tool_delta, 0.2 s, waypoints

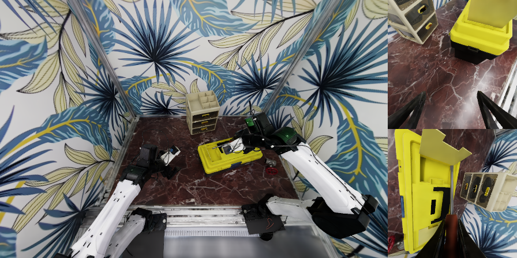R 208 516 330, -32 82 47, -38 -57 73, 21. L -93 622 263, 57 69 45, 63 -1 -78, 90. Camera 797, 1 78 62, 100 -2 0

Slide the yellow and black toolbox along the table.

R495488491505498521479 L500500500500500500499
